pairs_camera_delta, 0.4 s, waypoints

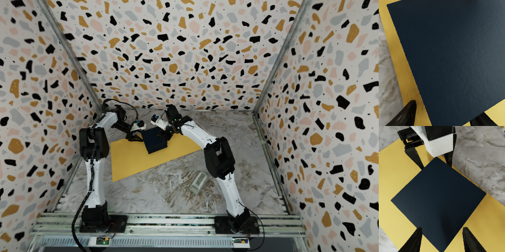R -162 45 938, -63 27 73, 40 -69 60, 50. L -297 65 1028, 69 47 54, 0 76 -65, 63. Camera 879, 2 -63 -77

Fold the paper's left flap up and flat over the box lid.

R: position x=+3 y=+1 z=+2 rotation rx=-0.4 ry=+0.7 rz=+0.1 grip=+20 | L: position x=-15 y=-3 z=-8 rotation rx=+0.6 ry=-0.7 rz=+0.4 grip=+8
